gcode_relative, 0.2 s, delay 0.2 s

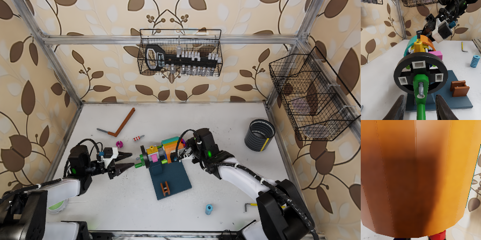R 358 -94 151, 68 40 -61, 59 20 78, 20. L 275 146 164, 34 -93 -14, -94 -33 -9, 38. Camera -112 -78 901, 63 3 -78, 2 -100 -2

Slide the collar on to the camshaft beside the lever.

T1 G91 G1 X0.0 Y0.0 Z-0.5 A0.0 B0.3 C-0.1 S0.0
T2 G91 G1 X0.1 Y-0.2 Z0.9 A0.0 B0.0 C0.0 S38.1
